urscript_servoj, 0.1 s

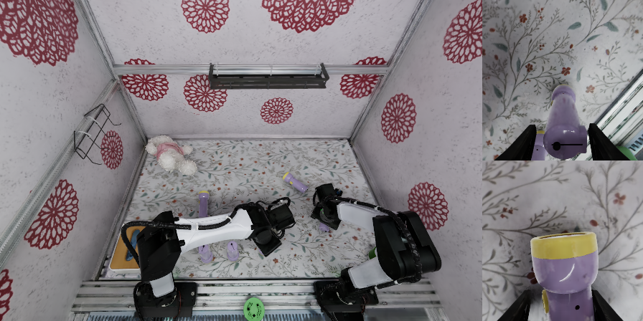R joints 9 87 37 -24 14 41, 276 -303 15, 30 -21 -93, -56 -83 1, 59. L joints -68 101 77 -53 -2 -12, 148 -34 110, 14 -19 -97, -82 -57 -1, 59. Camera -131 53 888, 64 -1 -77, -1 -100 0
servoj([0.1591, 1.5260, 0.6393, -0.4202, 0.2530, 0.7208]) # right
rq_move(95) # right
servoj([-1.1781, 1.7623, 1.3388, -0.9315, -0.0398, -0.2179]) # left
rq_move(95) # left

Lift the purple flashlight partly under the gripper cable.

servoj([0.1623, 1.5267, 0.6404, -0.4142, 0.2583, 0.7206]) # right
rq_move(94) # right
servoj([-1.1788, 1.7633, 1.3473, -0.9345, -0.0486, -0.2133]) # left
rq_move(94) # left
